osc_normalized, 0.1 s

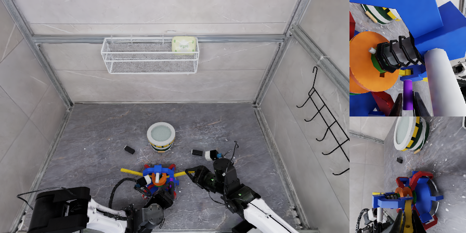R 223 -117 142, 54 69 -48, -5 -55 -84, 11. L 189 -40 99, 85 -46 -26, -1 -50 87, 12. Camera -120 -51 885, 65 -1 -76, -2 -100 0

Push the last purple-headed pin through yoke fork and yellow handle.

[0.000, 0.000, 0.000, 0.000, 0.000, 0.000, 1.00, -0.002, 0.003, 0.000, 0.000, 0.000, 0.000, 1.00]
